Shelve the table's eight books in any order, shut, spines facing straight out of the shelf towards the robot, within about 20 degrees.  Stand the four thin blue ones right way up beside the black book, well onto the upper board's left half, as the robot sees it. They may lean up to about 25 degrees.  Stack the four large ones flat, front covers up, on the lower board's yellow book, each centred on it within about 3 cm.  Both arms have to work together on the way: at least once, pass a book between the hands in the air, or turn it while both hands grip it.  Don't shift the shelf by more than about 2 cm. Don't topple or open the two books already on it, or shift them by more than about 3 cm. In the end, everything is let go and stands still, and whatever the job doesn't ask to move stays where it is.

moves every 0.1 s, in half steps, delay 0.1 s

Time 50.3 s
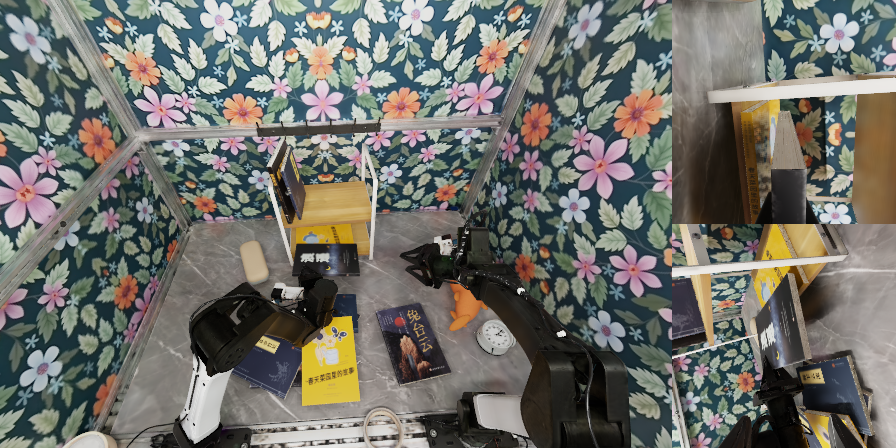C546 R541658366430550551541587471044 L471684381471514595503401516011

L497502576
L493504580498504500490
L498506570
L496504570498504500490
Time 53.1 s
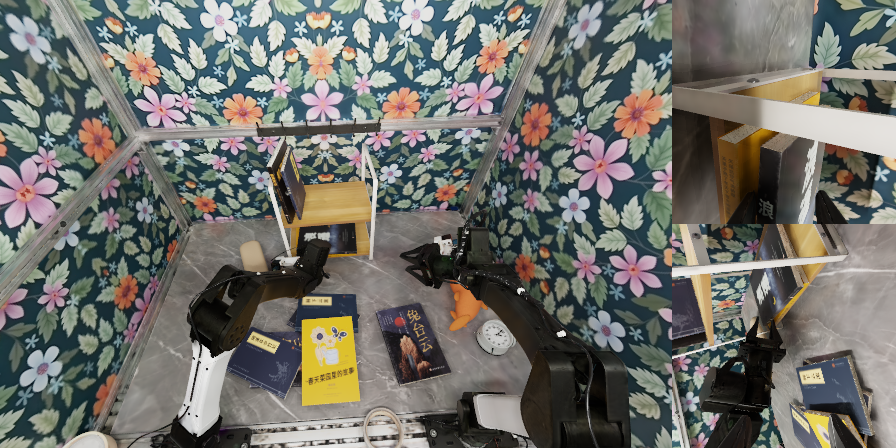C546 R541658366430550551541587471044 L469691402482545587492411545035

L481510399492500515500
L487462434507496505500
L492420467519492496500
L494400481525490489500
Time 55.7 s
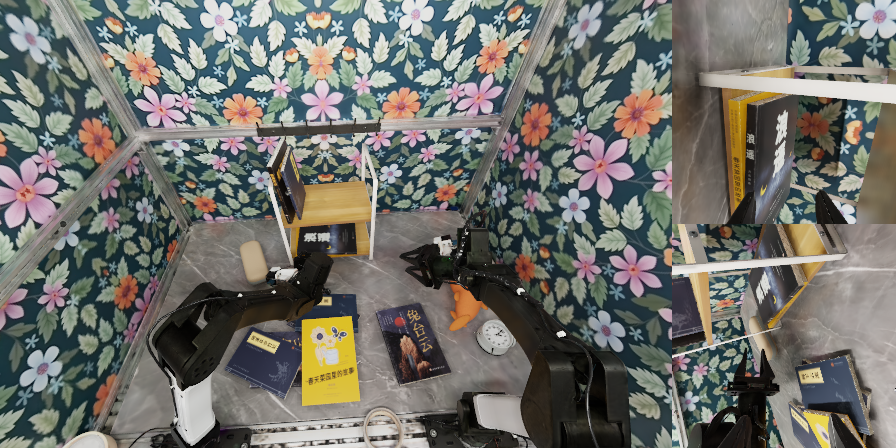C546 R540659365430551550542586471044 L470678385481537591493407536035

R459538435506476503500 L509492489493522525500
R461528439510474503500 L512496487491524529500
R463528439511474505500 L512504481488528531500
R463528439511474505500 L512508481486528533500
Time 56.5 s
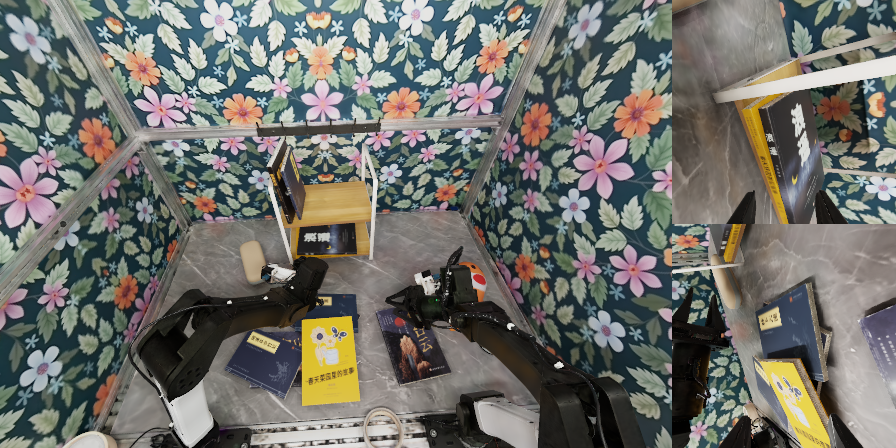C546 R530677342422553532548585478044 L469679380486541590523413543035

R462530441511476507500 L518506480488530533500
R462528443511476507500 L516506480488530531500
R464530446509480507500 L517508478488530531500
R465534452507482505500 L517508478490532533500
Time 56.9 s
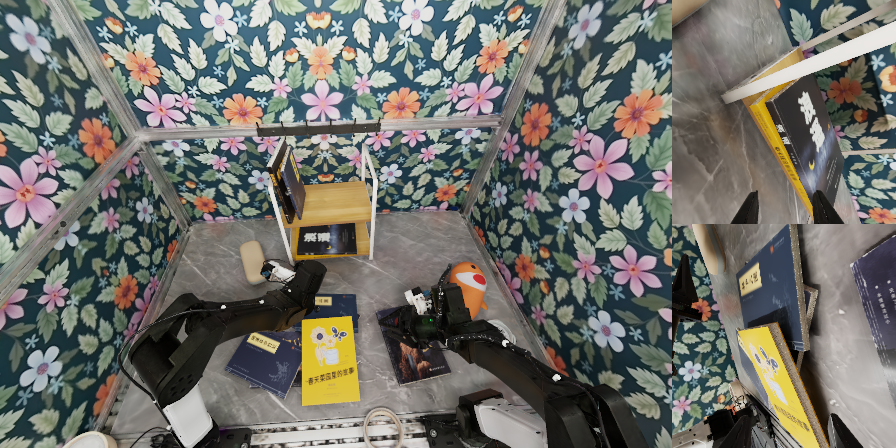C546 R526684332419553524550585483044 L469679378490543589538418544032

R469534458506488505500 L518508480490532531500
R462532465507490505505 L517510476490534535500
R455530473511492507505 L517508474490538537500
R447528484509492507500 L518508470489540541495
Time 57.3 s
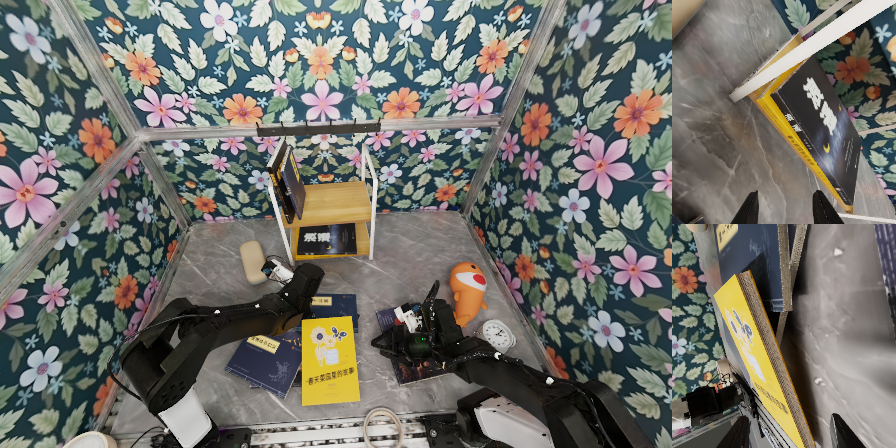C546 R519693320416552514551585490048 L469680374494547588556428542032

R446524498505492507500 L520508470489542543495
R460502518507498507500 L519508472489544543500
R475488525511504509500 L520512470489544545500
R485476528513506510500 L518512470489546545500
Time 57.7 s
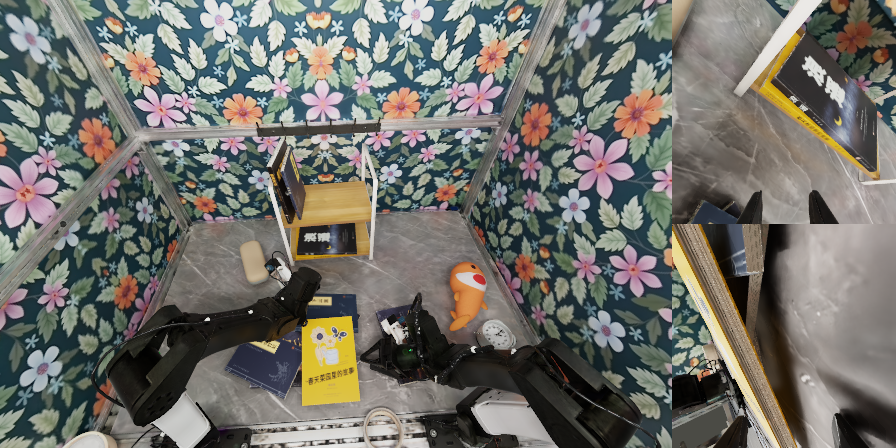C546 R513699315416553507553585491049 L470681369500550586575443534028

R489482523509504507500 L520512468491546543500
R492488515506504505500 L518512468491546543500
R494490513 L518512468493546543500
R495492509 L518512468493548543495
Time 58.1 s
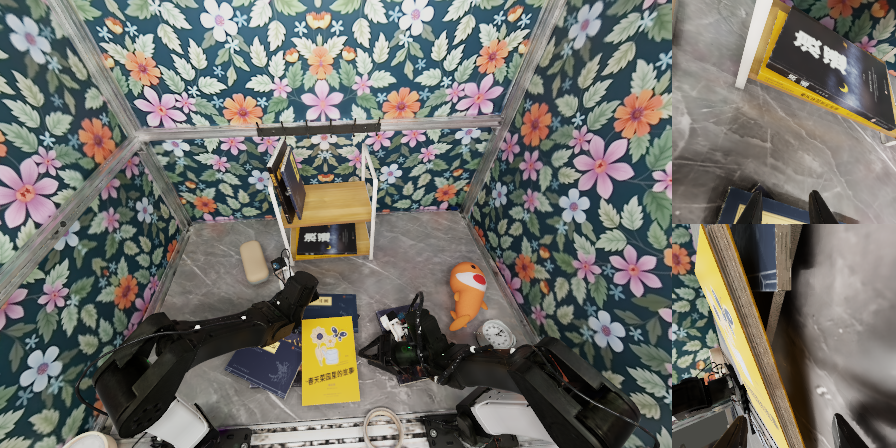C546 R512697317414550510550586494049 L470682365505554584590461521028

R497496508 L518512468493548542495
R498498504 L518512468493548542500
L520510466495548542500
L520512466495550540500
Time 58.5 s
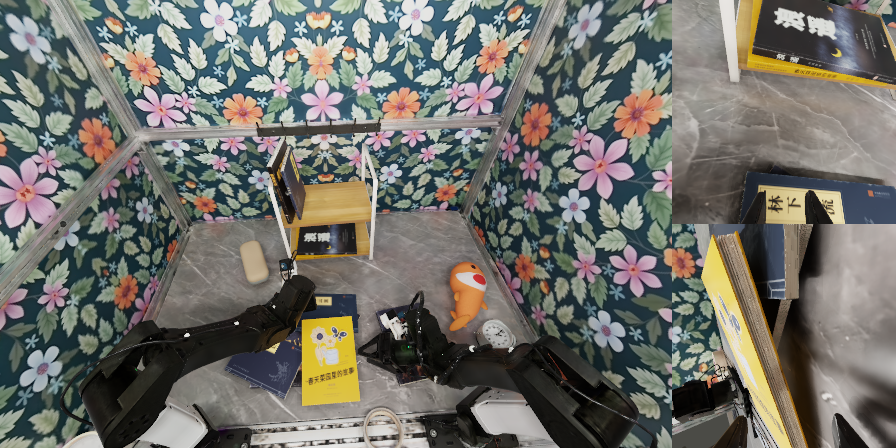C546 R512697318414550511549587494049 L470683360510558581598479503023

L518512466497550540500
L516512466497550540500
L518512466497550540500
L520510466498552538495
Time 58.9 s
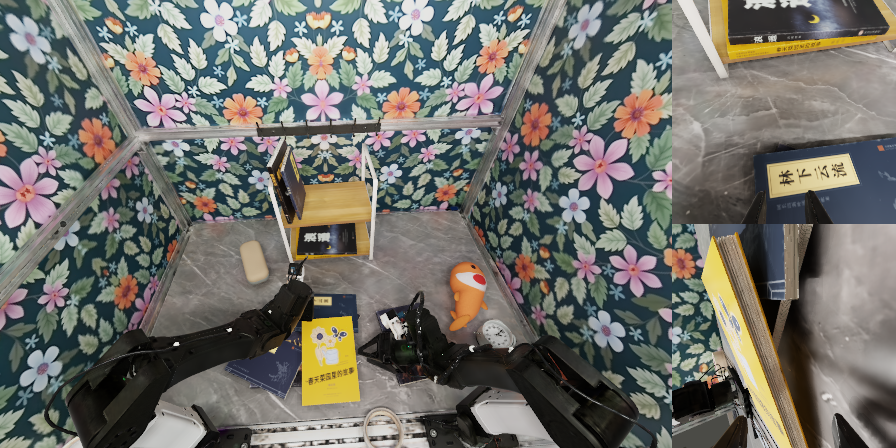C546 R512697318414550512549587494049 L471684355514562577599498483023

L520510466498552538495
L518512466500552536500
L518512466500552536500
L518512464500554536500
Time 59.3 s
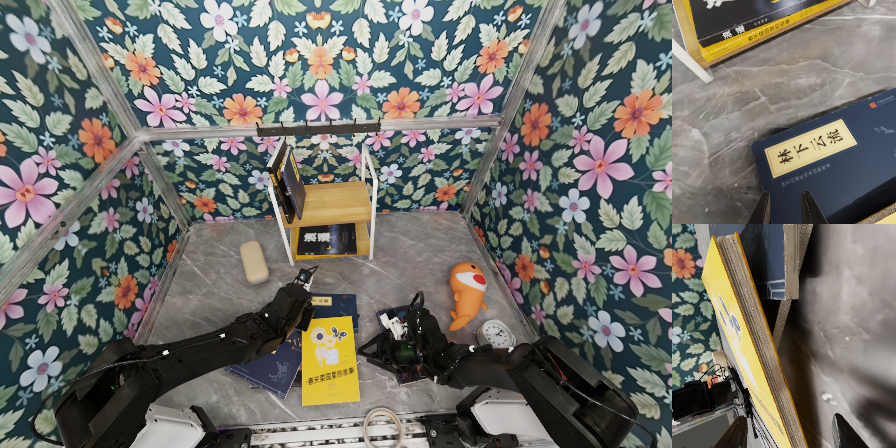C546 R512697318414550512549587494049 L471685351519566573591515462019

L518510464502554534500
L518510464502554534500
L518512464502554532500
L518512466502554532494
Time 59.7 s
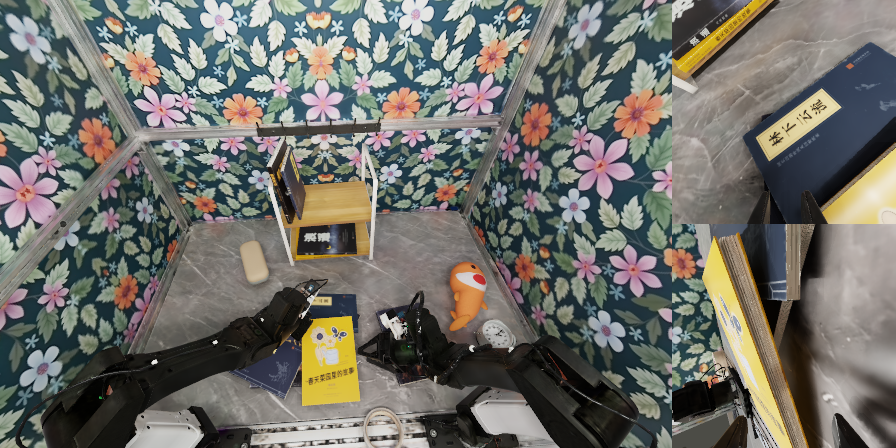C546 R512697319414549512549587494049 L472686346524569569577530444019

L518510464502554532494
L518510464505554531500
L518510464505556529500
L516512464505556529500
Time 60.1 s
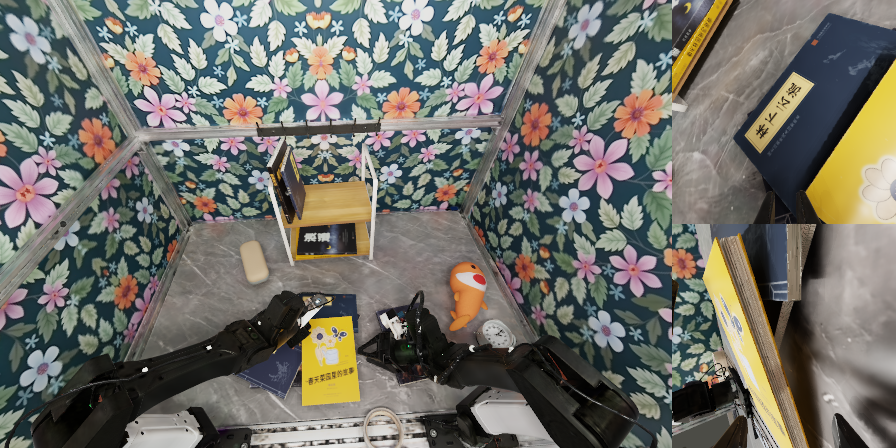C546 R511697319414549512549587494049 L472686342527572564557542429013

L518510464505556529500
L518510462505556527500
L518510462505556527500
L519512460505558527500
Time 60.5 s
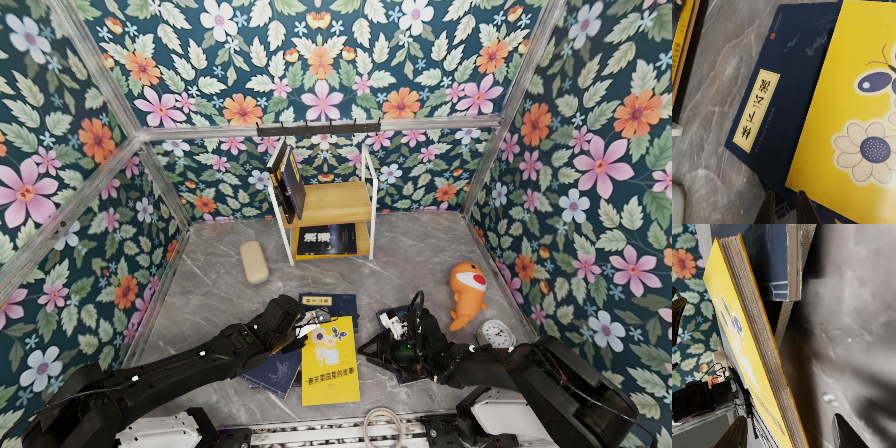C546 R511697319414549512549587494049 L472687337531574560532551420013

L518510462505556525500
L518510470504544517500
L517508472502540514495
L517508474503538512495
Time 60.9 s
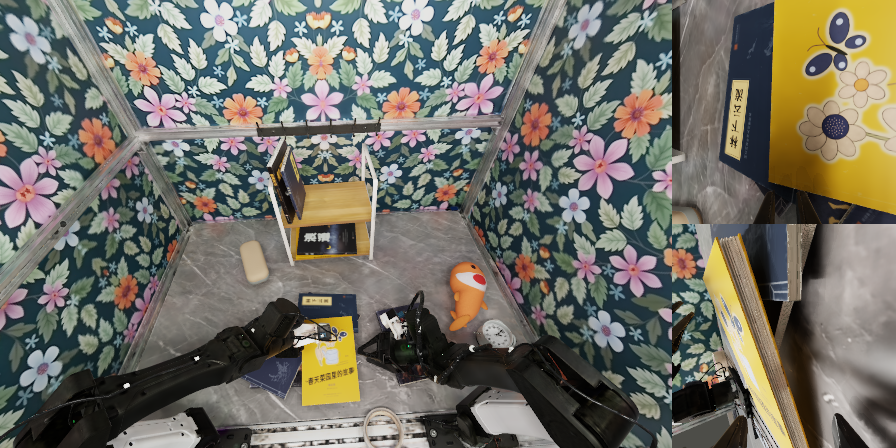C546 R511697319414549512549587494049 L473688333534576555508556417012

L517506472503540512500
L517506478501532508500
L517506476501532508500
L517510476501532508500
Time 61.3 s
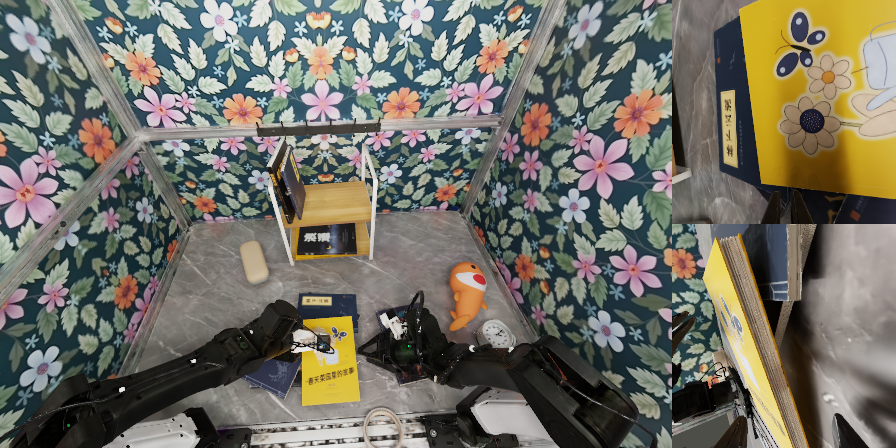C546 R511697319414549512549587494049 L473689331536578552493558419007

L517510476499530506500
L516506480500524504500
L516504486498516500500
L515502488496512498500
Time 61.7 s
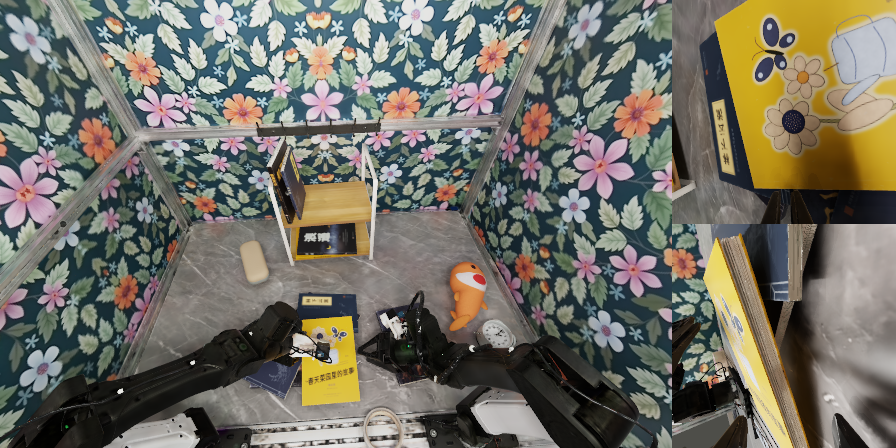C546 R511696319414549512549587494049 L473689329537579550482558421007

L515502490496510498500
L515502490496510498500
L513502493496508498500
L511502495
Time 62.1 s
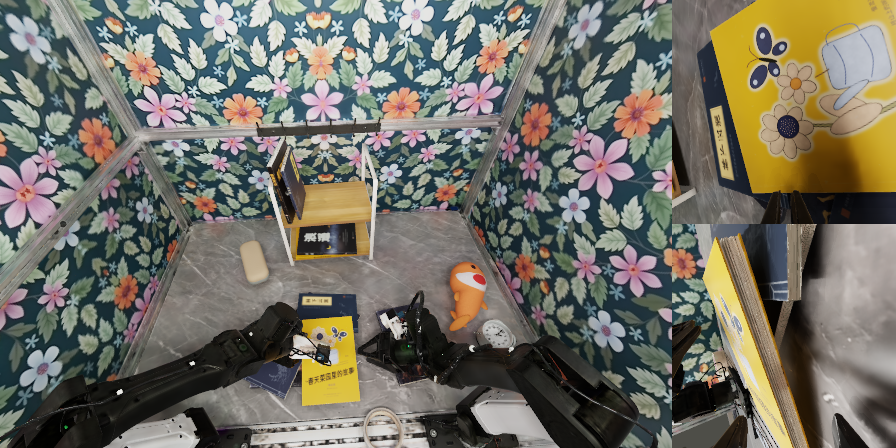C546 R512697319414549512549587494049 L474690328539579548480558421007

L506502499
L504502502
L504500502
L502498504
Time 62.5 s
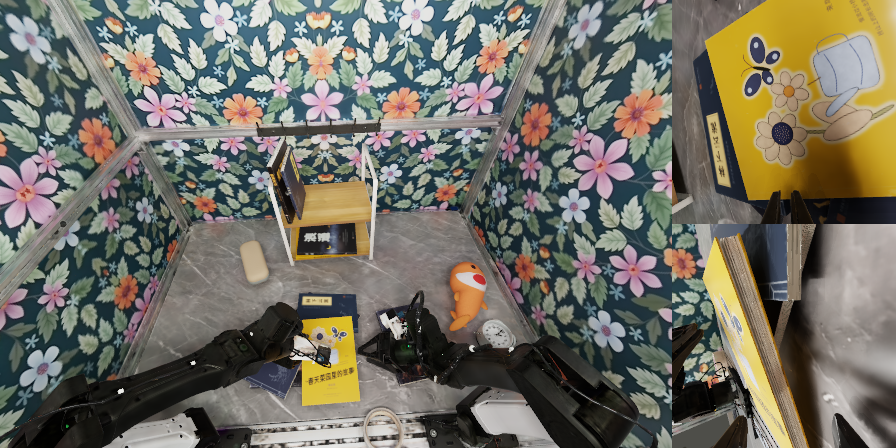C546 R512697319414549512549587494049 L475690327540579546479557420007

L502496504
L502494504
L502494504
L502494504
L502496504
L502494504
L502494504
L502494504
L502496504
L502498502
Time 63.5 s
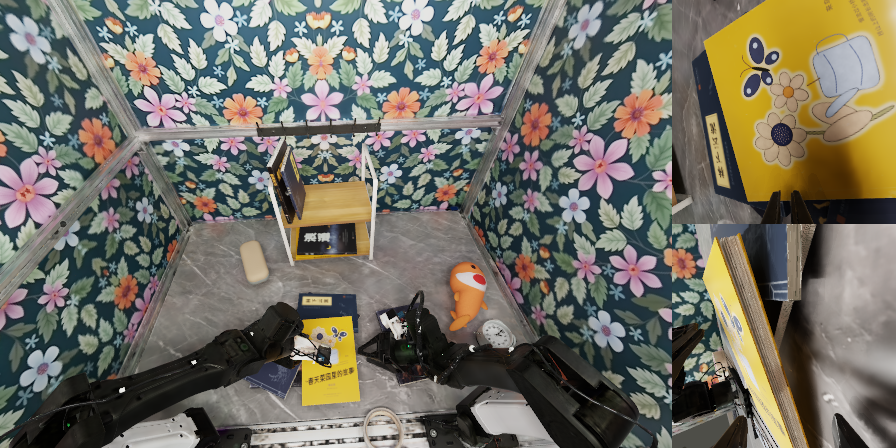C546 R512697319414549512549587494049 L475690327540579546479557420007

hold
L500500496504508502500
L501502490505518507500
L502504484507526511500
L502506478507532513500
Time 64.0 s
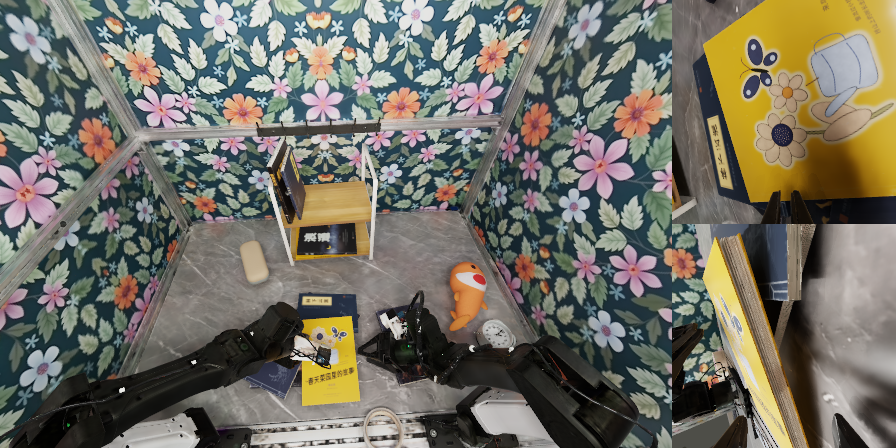C546 R512697319414549512549587494049 L475690327540579546475558422007

L501508470508540515500
L502508462510546517500
L501510456510552517500
L497514451510554519500
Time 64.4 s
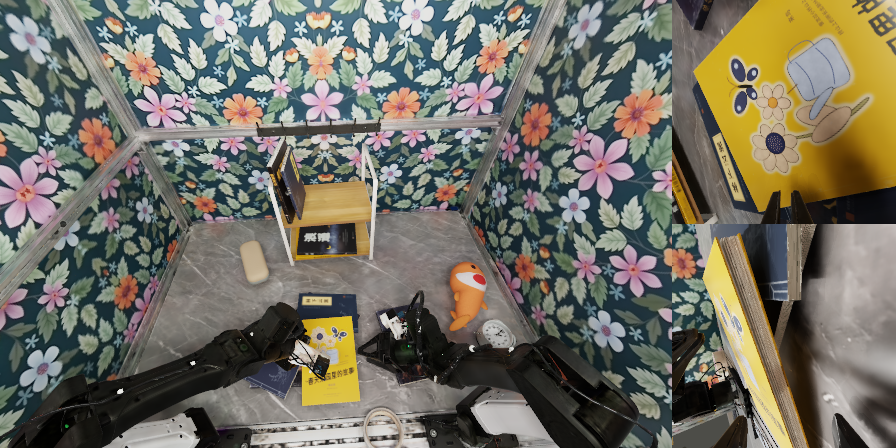C546 R512697319414549512549587494049 L476690325543579543458560432007

L495520451508550519500
L493526451506548519500
L498536462507538513493
L503540472507530507493
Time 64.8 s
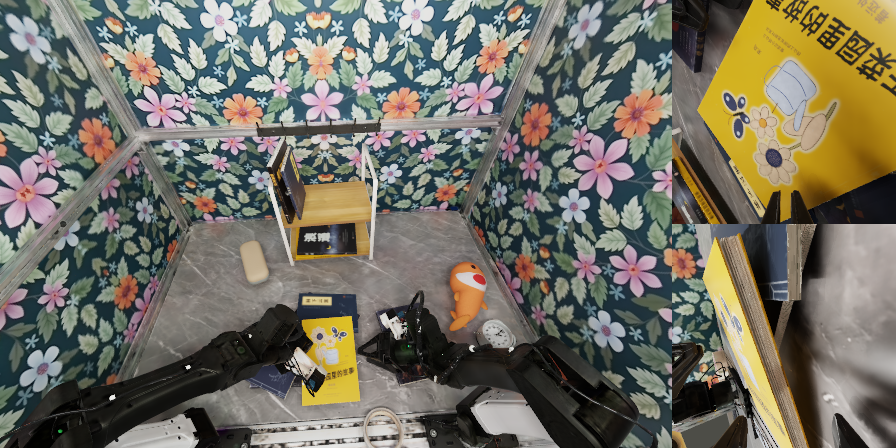C546 R512697319414549512549587494049 L478689322547579539440561448003

L501546476502520504500
L498544480500512504500
L496542481496508504500
L494538481496506504500
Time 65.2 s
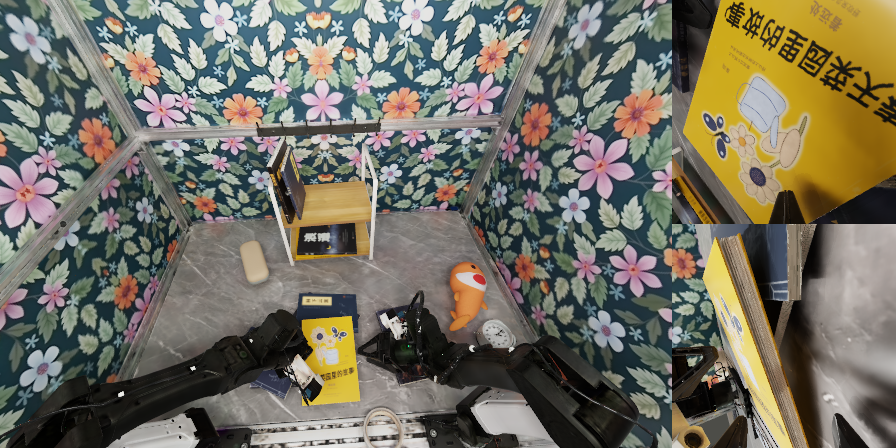C546 R512697319414549512549587494049 L478693320548580537434560455000

L490534481494504503500
L486534478491504505500
L485534476491502505500
L483536474489502507500
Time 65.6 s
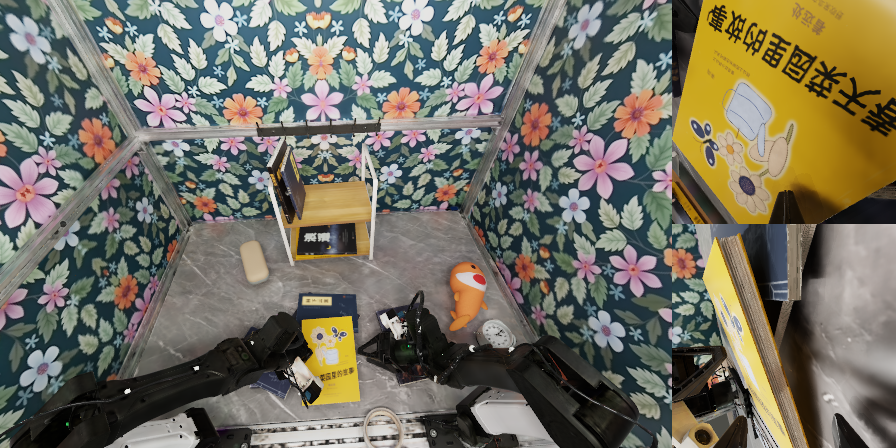C546 R512697319414549512549587494049 L478695319548580536433559456000

L481536474489502507500
L485532476491502505500
L484530478491502505500
L486528478491502505500
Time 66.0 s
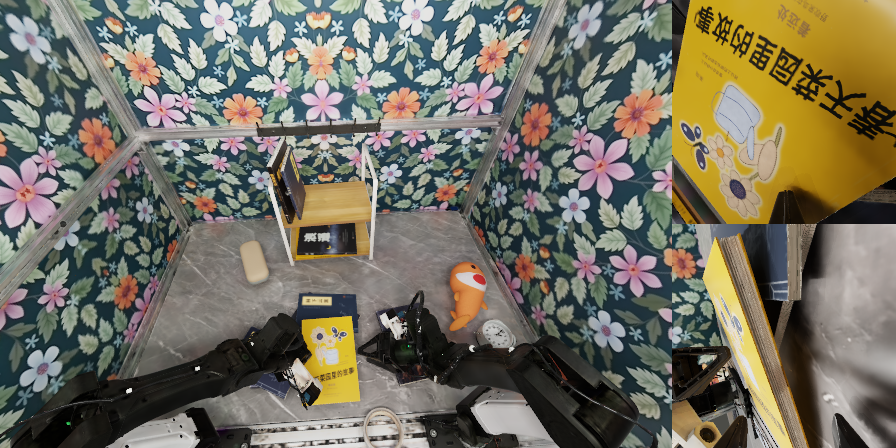C546 R512697319414549512549587494049 L477697319547581535432558455000

L488524481492502503500
L488524481492502503500
L488524481492502503500
L490520483494502503500
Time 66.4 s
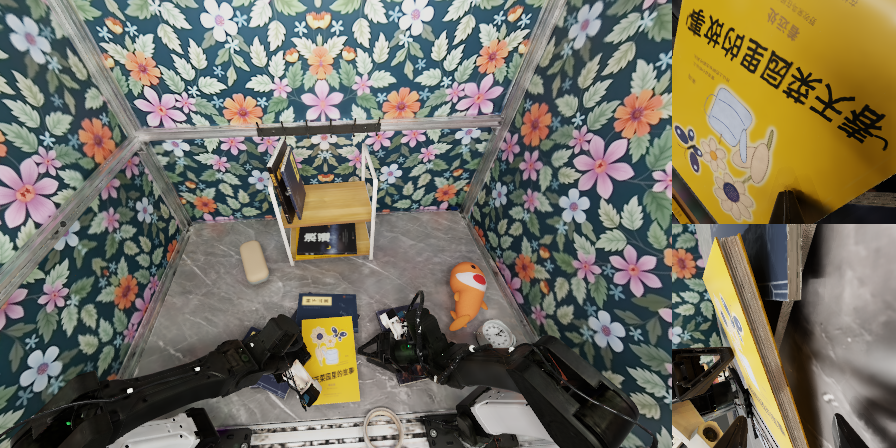C546 R512697319414549512549587494049 L476698318546582534432557455000

L493514489
L493512489
L493512491
L493512491496500504500
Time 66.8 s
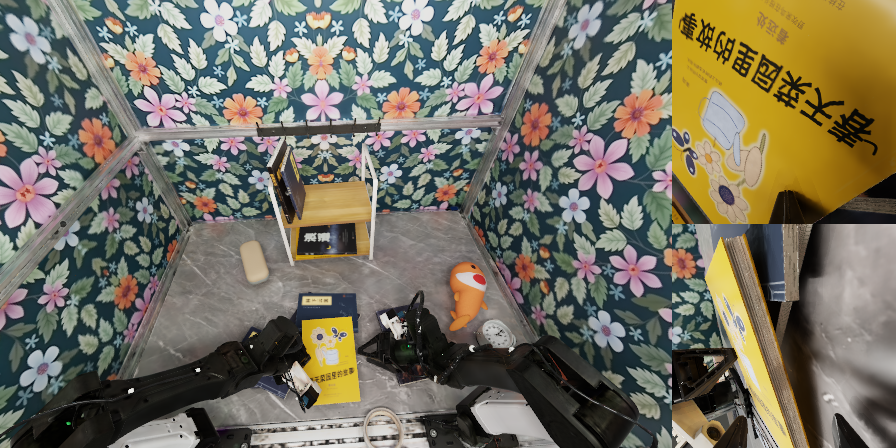C546 R512697319414549512549587494049 L476699317547582533432558455000

L493510491496500504500
R489504507502500502500 L493510491496500504500
R476508513504502502500 L493510491496500504500
R461502524506504505500 L493510491496500504500
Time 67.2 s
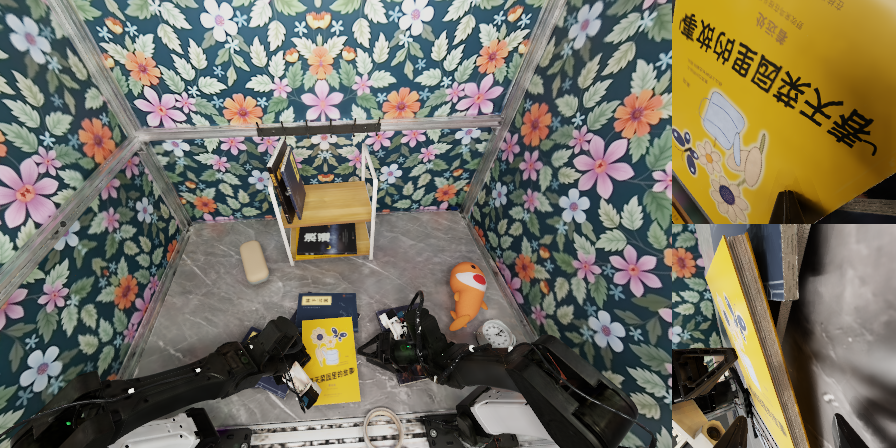C546 R511697318414550511549587494049 L476699317547582533432558455000

R450488535507506507500 L493510493496500504500
R450478537509506509500 L493508493496500504500
R452480531507508507500 L493508493496500504500
R459492522504508504500 L493508493
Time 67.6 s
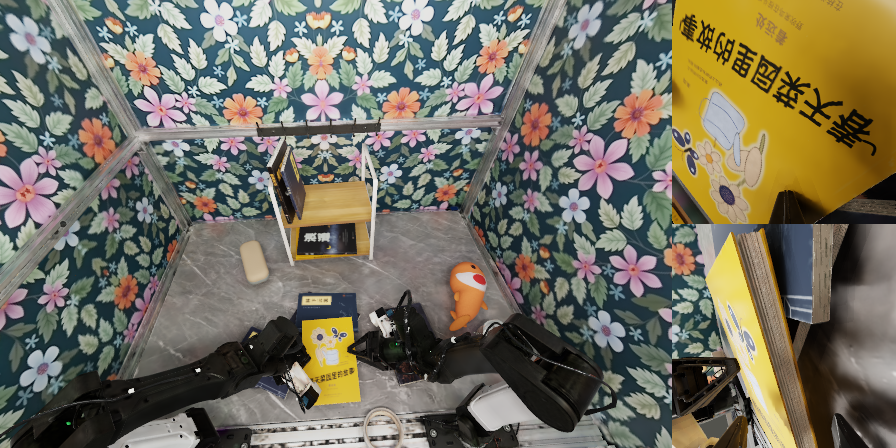C546 R504697320413549510549587497049 L476699317547582533432558455000

R462498516500508502500 L493508493
R462496516500506504500 L493508493
R458490517501504506500 L493508493
R468484513503502510500 L493508495
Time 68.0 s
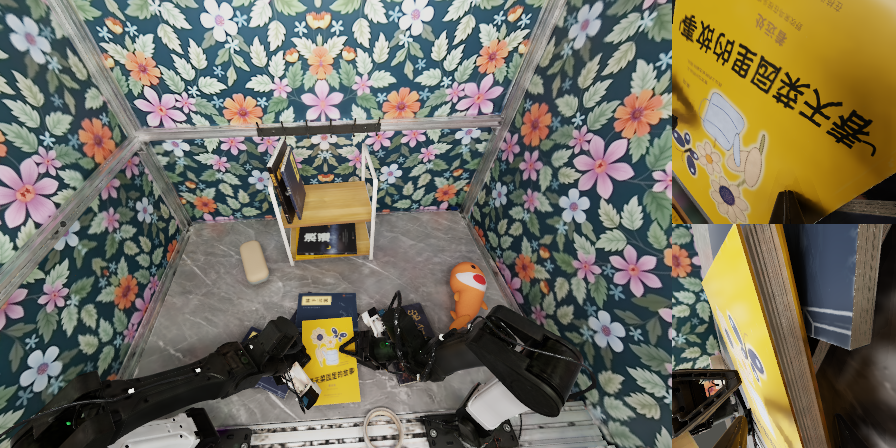C546 R499699321415551510551586495049 L476699317547582533432558455000

R479478508504500515500 L493508495
R493468507505500523484 L493508495
R502460504507500529484 L493508493
R506450503508498539472 L502490502502500500500
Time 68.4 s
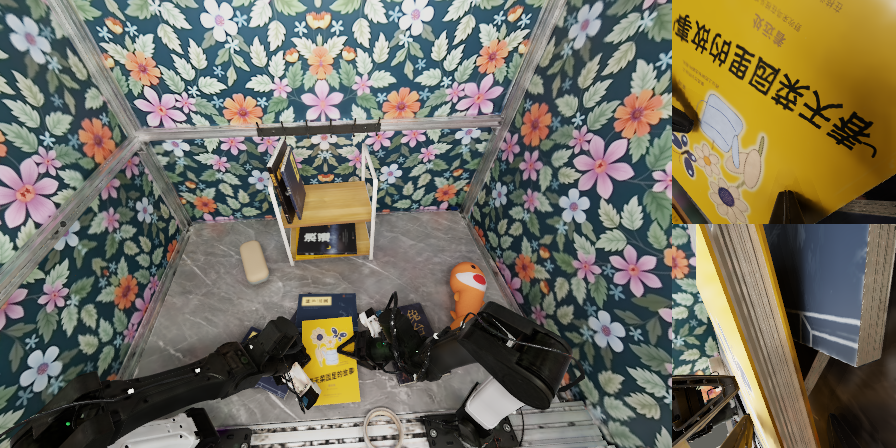C546 R498700321414550510550587494039 L476699317548582533432558455000

R506440501509498543479 L509470509506500497500
R508452497504498537471 L502444514507500495500
R517480496493504523480 L500418520509500495500
R522506499485510510487 L502424518509500495500
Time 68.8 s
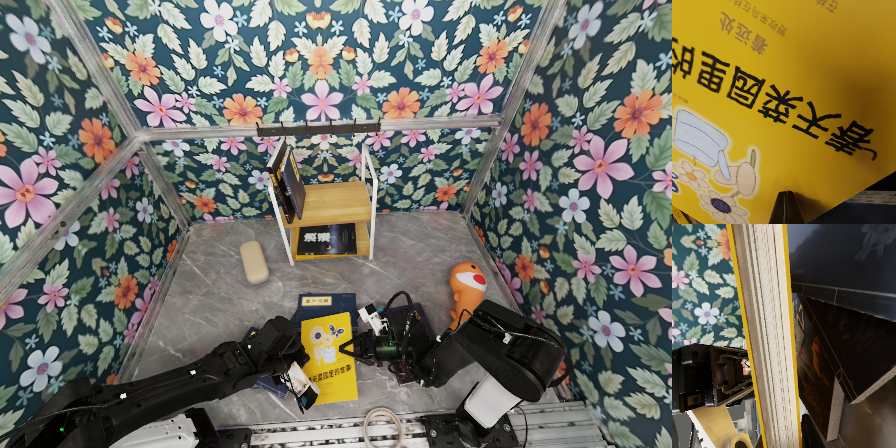C546 R497690319405530508530595506013 L475697316547582532432557455000

R520514498482510502488 L500406522513502491500
R517516496480508496489 L499386526517502488500
R517516496481506494489 L505386531520500486500
R516472498486508500490 L505382529520500484500
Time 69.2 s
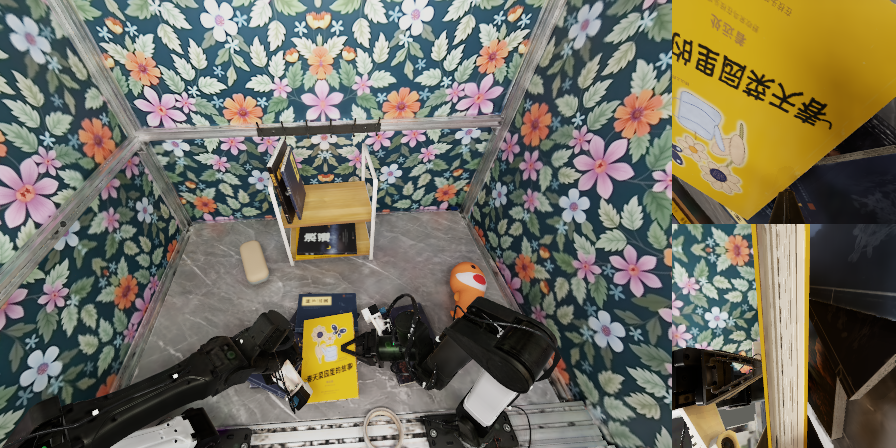C546 R498689320404527509528596503012 L472690314545584529430554453000

R516428500493508509490 L501388526518500486500
R514436500495508509490 L499404524515500490500
R510462501497506508490 L501418522515500492500
R506502501490504499490 L502438516513500493500
